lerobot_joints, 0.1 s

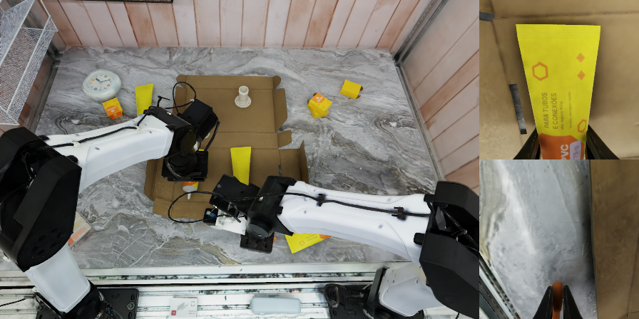R joints 61 98 58 -47 2 -18, 148 -49 29, 5 3 -100, 98 -19 4, 11. L joints -35 109 71 -48 -1 -33, 292 106 25, 7 -3 -100, -3 -100 3, 40. Camera -5 8 702, 45 -3 -89, -2 -100 3
{"right_j1.pos": 60.8, "right_j2.pos": 97.5, "right_j3.pos": 57.8, "right_j4.pos": -46.8, "right_j5.pos": 2.1, "right_j6.pos": -18.2, "right_grip.pos": 12, "left_j1.pos": -34.6, "left_j2.pos": 108.7, "left_j3.pos": 70.7, "left_j4.pos": -47.8, "left_j5.pos": -0.7, "left_j6.pos": -32.8, "left_grip.pos": 43}

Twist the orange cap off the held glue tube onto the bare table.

{"right_j1.pos": 60.8, "right_j2.pos": 99.4, "right_j3.pos": 57.5, "right_j4.pos": -48.0, "right_j5.pos": 0.9, "right_j6.pos": -19.2, "right_grip.pos": 0, "left_j1.pos": -34.4, "left_j2.pos": 108.9, "left_j3.pos": 71.0, "left_j4.pos": -47.2, "left_j5.pos": -2.9, "left_j6.pos": -32.9, "left_grip.pos": 32}
